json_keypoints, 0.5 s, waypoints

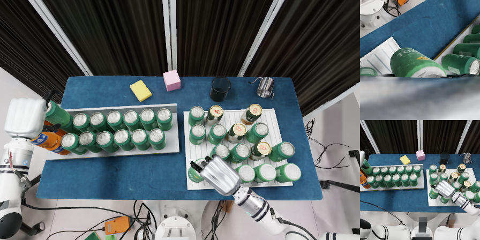R 287 -89 202, 13 47 -87, 47 74 47, 69, tips -27 82 134, -36 138 143, -42 84 99, -60 84 95, -65 80 62. L 443 368 323, 50 -27 -82, 84 -9 54, 89, tips 19 74 139, 30 152 143, 34 83 89, 46 79 72, 62 74 65. Camera 198 -12 861, 38 0 -93, 1 -100 0
{"right": {"points": [271.4, -146.3, 306.9, 265.8, -122.3, 181.3, 307.7, -56.3, 223.5], "thumb": [-27.1, 81.6, 134.1], "index": [-35.8, 138.2, 143.2], "middle": [-41.6, 83.7, 99.4], "ring": [-59.9, 83.9, 94.9], "little": [-65.0, 79.8, 62.4]}, "left": {"points": [382.0, 400.8, 421.1, 488.2, 363.5, 352.4, 396.9, 373.1, 293.0], "thumb": [19.5, 74.3, 139.2], "index": [30.4, 151.5, 142.7], "middle": [34.1, 82.9, 88.9], "ring": [45.9, 78.5, 72.1], "little": [62.2, 73.5, 65.5]}}

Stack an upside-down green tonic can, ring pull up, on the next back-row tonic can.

{"right": {"points": [328.5, -165.6, 327.8, 315.1, -71.2, 252.1, 338.2, -53.4, 281.6], "thumb": [-27.3, 81.2, 134.4], "index": [-35.8, 138.5, 143.3]}, "left": {"points": [320.3, 349.0, 406.3, 428.7, 274.5, 384.9, 356.7, 285.8, 294.7], "thumb": [19.4, 74.9, 138.9], "index": [30.4, 150.9, 142.8]}}
